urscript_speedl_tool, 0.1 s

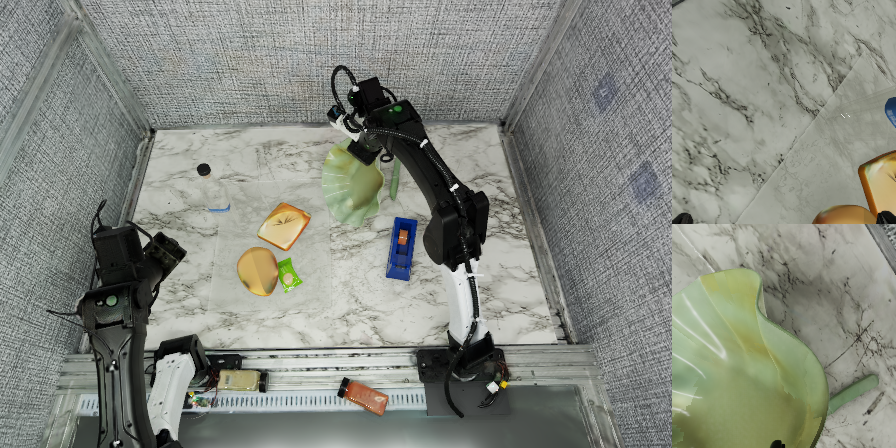R 61 770 658, -16 88 45, 60 -28 75, 7. L -376 757 353, -17 74 65, 67 -40 63, 82. Camera 965, -1 87 50, 100 1 0

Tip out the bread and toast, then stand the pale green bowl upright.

speedl(in_tool([-0.188, 0.113, -0.068, 0.06, 0.27, 1.03]), a=5) # right
rq_move(255) # right
speedl(in_tool([0.000, 0.000, 0.000, 0.00, 0.00, 0.00]), a=5) # left
rq_move(27) # left
